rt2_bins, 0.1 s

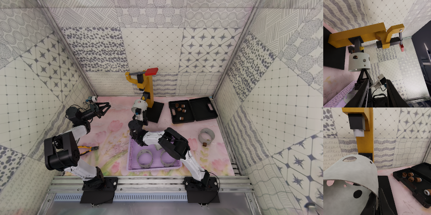R 414 56 191, 96 -27 0, -27 -96 3, 5. L 399 284 280, 56 -83 7, -19 -5 98, 31. Camera -118 -60 895, 63 -1 -78, 0 -100 1

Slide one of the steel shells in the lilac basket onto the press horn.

0 131 126 122 123 135 125 255 128 128 128 128 128 128 167
